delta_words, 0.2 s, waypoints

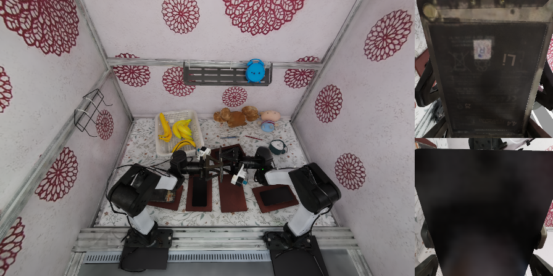R 82 681 422, -100 1 5, -1 -100 2, 91. L 68 680 384, 100 -1 -2, -1 -100 2, 73. Camera 876, 2 77 64, 100 -2 0

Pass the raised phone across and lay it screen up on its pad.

R right 1 down 2 away 1 tipnear 1 open 1 L right 0 tipaway 0 close 41
